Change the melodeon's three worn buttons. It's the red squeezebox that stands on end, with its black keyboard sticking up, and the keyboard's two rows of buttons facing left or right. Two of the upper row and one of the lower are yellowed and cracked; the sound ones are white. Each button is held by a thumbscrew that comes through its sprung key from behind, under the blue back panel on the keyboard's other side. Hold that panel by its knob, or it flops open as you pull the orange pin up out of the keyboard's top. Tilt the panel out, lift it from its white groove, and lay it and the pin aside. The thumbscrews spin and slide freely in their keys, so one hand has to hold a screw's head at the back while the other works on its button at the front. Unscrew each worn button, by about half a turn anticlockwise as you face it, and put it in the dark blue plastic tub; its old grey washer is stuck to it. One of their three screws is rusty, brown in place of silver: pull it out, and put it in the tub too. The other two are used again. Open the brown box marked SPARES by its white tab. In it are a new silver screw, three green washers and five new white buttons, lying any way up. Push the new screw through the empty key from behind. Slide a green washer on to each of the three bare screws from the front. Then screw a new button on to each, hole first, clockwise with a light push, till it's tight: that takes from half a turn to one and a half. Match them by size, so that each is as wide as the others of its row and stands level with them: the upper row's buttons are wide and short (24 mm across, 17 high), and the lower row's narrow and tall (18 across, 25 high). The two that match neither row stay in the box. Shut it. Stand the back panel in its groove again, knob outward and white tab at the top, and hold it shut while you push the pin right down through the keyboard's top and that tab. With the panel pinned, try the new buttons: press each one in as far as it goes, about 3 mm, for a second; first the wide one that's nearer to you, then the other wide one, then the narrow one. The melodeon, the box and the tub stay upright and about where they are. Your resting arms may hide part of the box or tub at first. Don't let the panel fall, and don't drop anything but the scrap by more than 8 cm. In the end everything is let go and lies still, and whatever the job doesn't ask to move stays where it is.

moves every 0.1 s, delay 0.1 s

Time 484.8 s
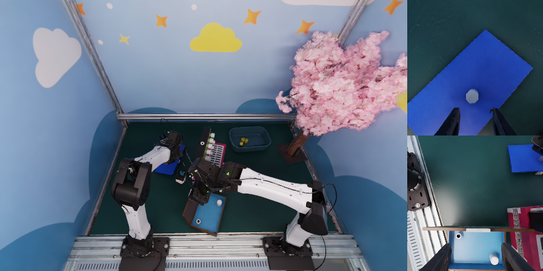C549 R491679332453587515532501595060 L456714398487586550588486546040

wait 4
R500501501 L499501500
R499502501500501501500 L499501501
R498505502 L497504503
R496509503501501502500 L496505504500499499500
R495514504 L496507506
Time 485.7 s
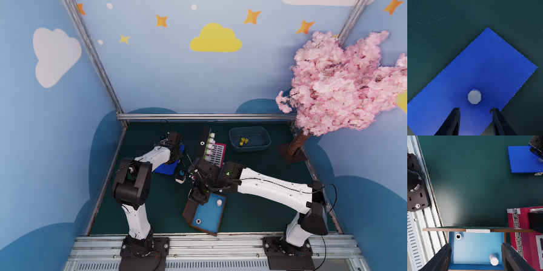C549 R490679332452586516532500595060 L455715398487586549587487547040

R494519503 L497507506
R496517503 L499505506
R495516503 L500504507
R496518502 L501504507
R496521502 L501506507
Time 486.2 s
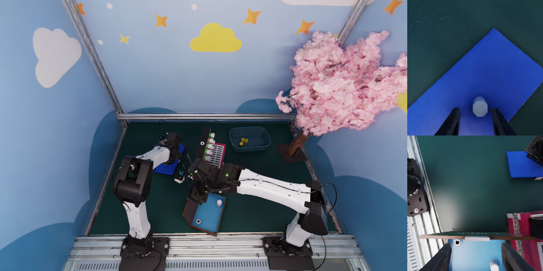C549 R488680333449585517532500595060 L453718399486586548587487548040

R498521501498501498500 L502504507
R499520500498501497500 L502504507
R500517500498501498500 L502504507
R501516500499501498500 L502502507
R501516500499501498500 L502500506
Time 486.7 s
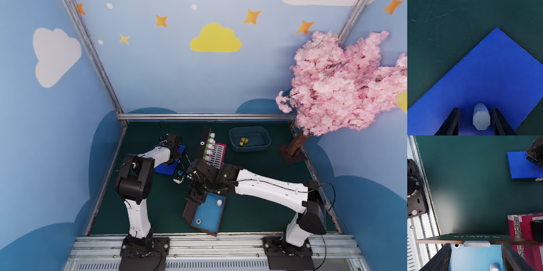C549 R487682333449584517532500595060 L452722400485586548586488549040

R502515500498501497500 L503498505
R501511500499501498500 L504497505502502499500
R500507500 L504497504
R500504500 L503498504
L503498502
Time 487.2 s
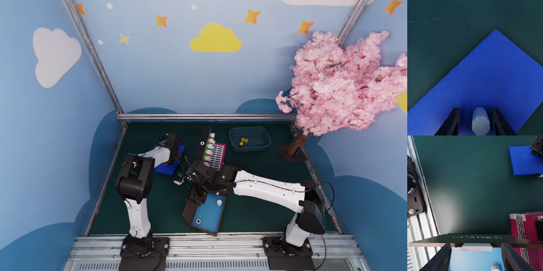C549 R488685333451585516533501594060 L452722401486586549587487548040

L502499501
L501499501
hold
hold
hold
R500500499500500500470 L500499500500500500460
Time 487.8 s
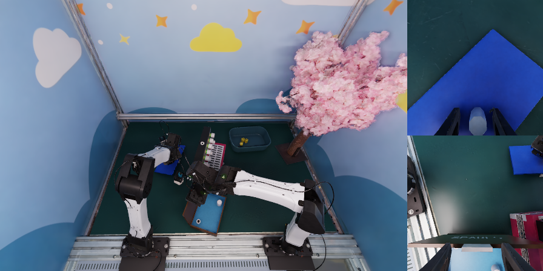C549 R488685333451585516533501594060 L453721401487586550587486547040

R500500500500500500470 L500499500500500500460
R500500500500500500484 L501499500500500500483
L500499500500500500485
L500499500500500500485
L500499500500500500485
R506499498499500497506 L500493500
R512498496498500495500 L500486500
R521497493498500495500 L500475500500500499490
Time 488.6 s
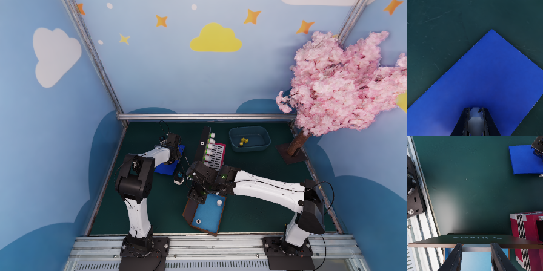C549 R488685333451585516533501594035 L453721401487586549587486547016

R530496489498500495500 L501464500500500498490
R540497486498500495500 L505461500500499490490
R548497483498500495500 L508461498500499483490
R550501482498500495500 L510464496499498477490
R550505482498500495500 L513468493498497474490
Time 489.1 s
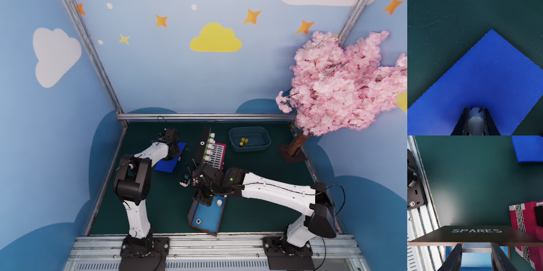C549 R497685330451586517534501594035 L454713401497589546586479547016

R548510483498499495500 L517470493497498472490
R546513483498499496500 L520468493497498470490
R543517485499499496500 L521466493498498469490
R542520485499499496500 L522464494498498469490
R539524486499499496500 L522463493498498469490
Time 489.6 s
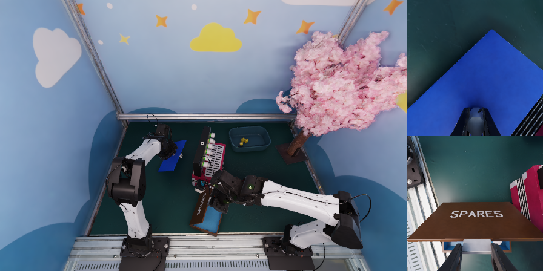C549 R510689326452586517534501594035 L458709399520589540575459552016

R537526487499499497500 L523462494498498468490
R533529488498499496500 L523461494498498468490
R530530489498499496500 L523460494498499468490
R525530490498499496500 L523458494499499468490
R523531491499499496500 L523457494499499467490
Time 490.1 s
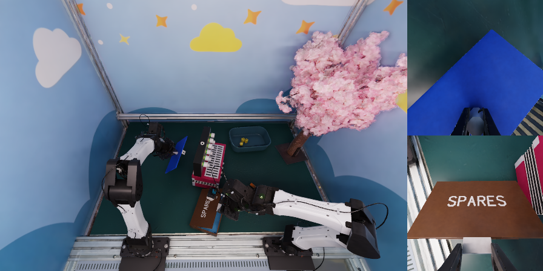C549 R521700322452586517534501594035 L464703397550579536554439558016

R520530493499499497500 L523457494499499467490
R517528494 L522458493499499467490
R513524495 L522460492499500467490
R511521496 L522461490498500466490
R509519496 L521460491498500466490
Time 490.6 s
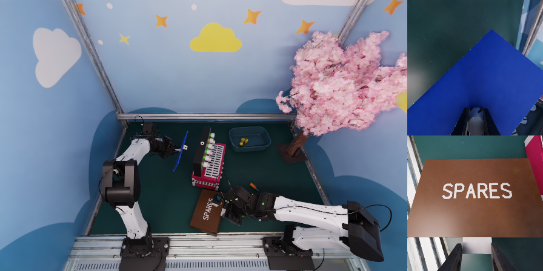C549 R525710320453587516534501594035 L470694395573560534529428564016

R508519497 L521458492499500466490
R507518497499499497500 L519457493500501468490
R507517497499499497500 L518456493500501469490
R506515497 L515458494501502473490
R506513498 L512460494502502476490
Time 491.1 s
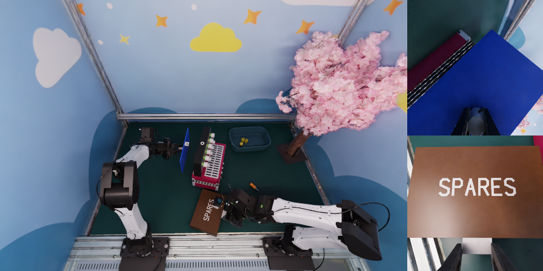C549 R526715320453587516534501594035 L476688394587536535502428569016

R505510498 L510463494503503480490
R505507498 L509465493504503482490
R505505498 L510469492504504486490
R505504498 L512472491504505488490
R505504498 L515476491504506491490
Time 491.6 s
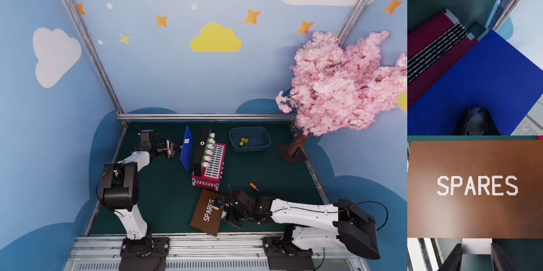C549 R526717320453587516534501594035 L478684394591521536488430571016

R505504498 L516480489503507494490
R505504498 L517484488503507495490
R505503498 L515487488502507496490
R505503498 L513489489502507496490
R505503498 L513491489502507497490
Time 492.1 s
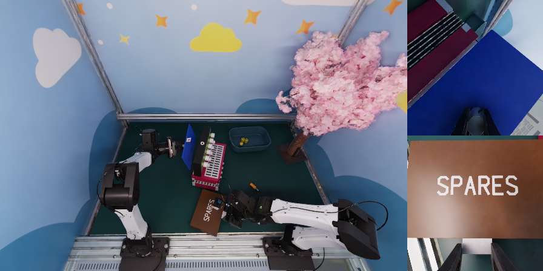C549 R526717320453587516534501594035 L481682393592519534488430571016

R504503498 L514492489501507497490
R504502498 L513492489501507497490
R504502498 L510492491501506497490
R504502498 L507492492501505497490
R503501498 L506492492501505497490
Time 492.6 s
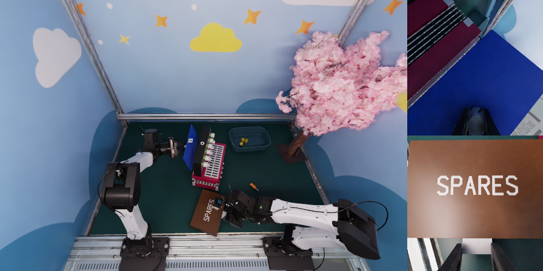C549 R526717320453587516534501594035 L483682392593518532489430571016

R503502498 L506492492501505497490
R503501498 L506492492501505497490
R503501499 L505493494501504497490
R503502499 L504494495501503498490
R503501499 L502495497
R503501499 L500497499
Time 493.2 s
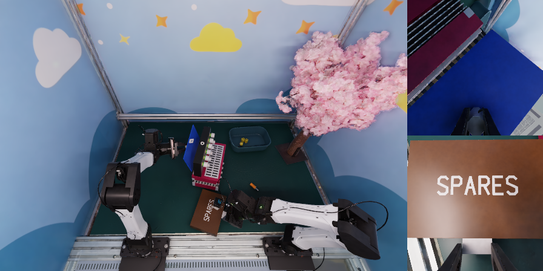C549 R526717320453587516534501594035 L485681391595516528491430571016

R503501499 L500498500
R502502499
R502502499
R501502499
R501502499
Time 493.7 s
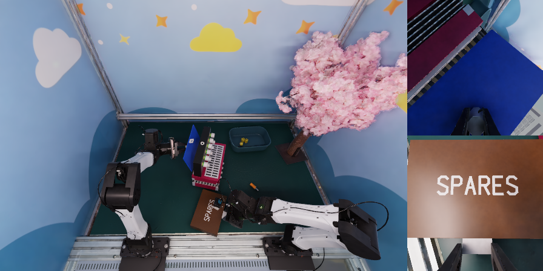C549 R526717320453587516533501594035 L485680391595515528491430571016

R501502499
R501502499
R501501499
R501501499
R501502499
R501501500
R502501500
R501501500
R501501499
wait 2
R501501500499500499522
R501501500499500499522
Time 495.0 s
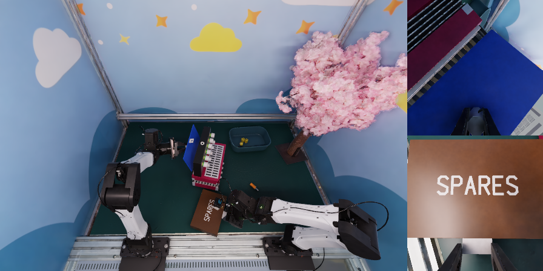C549 R529718319456589514533501594043 L485680391595515528491430571016

R495497502501500503514
R482487509504501509500
R478484511505501511500
R479485511505501511500
R482481509504501511500 L501500500
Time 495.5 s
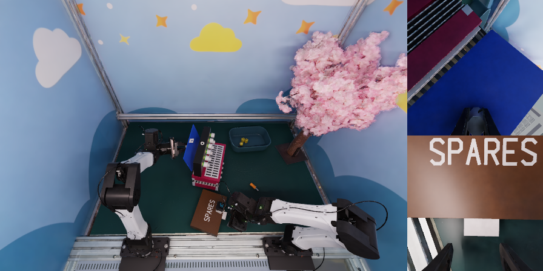C549 R532721317462592512533502595056 L485680391595516528491430571016

R488477507504501509500 L502501500
R496472504502501506500 L504501500
R503469502501502504500 L505502500500501500490
R509476504497506497500 L508502501500502500490
R514484505494509492500 L509502501500503500490
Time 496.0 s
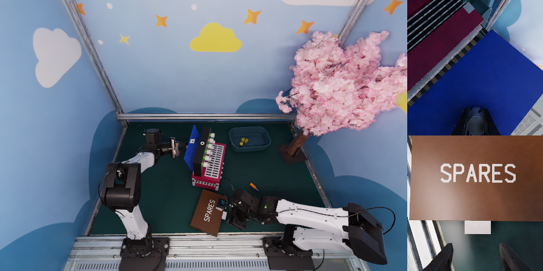C549 R531714318457589515534501594056 L487681390595516527491430571016

R521492514491512486500 L510502501
R527496520489514484500 L509502502500503500490
R530498527488514483500 L505503502
R531498529488512483500 L502503503
R524498521490507487500 L500503503499500500490
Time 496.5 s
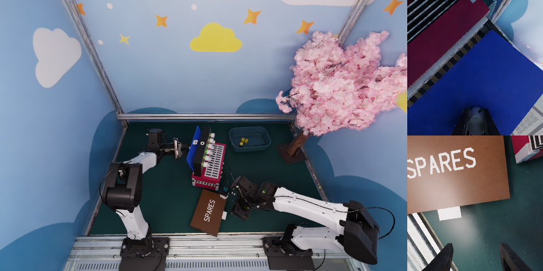C549 R541710328476597510552504585056 L490681389596516524494430571016

R523498522491505488478 L500503502
R524498524491504488478 L500503501
R523498526491504489488 L499503500
R524499528491505489500 L499503499
R526499527490504488500 L499504498
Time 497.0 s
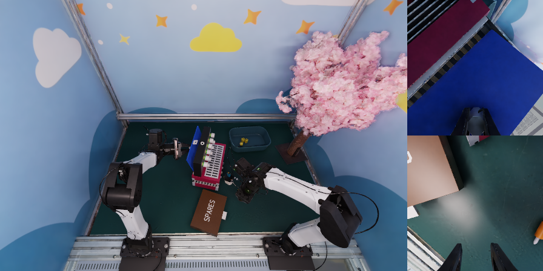C549 R548710338489599502561505579035 L490681389596516524494430571016

R525500526490504488500 L499503497
R527501527490505487500 L499503496
R529501525489505486500 L499502495498501499490
R526501520489504487500 L499502495
R528502518488505486500 L499505496497501499490
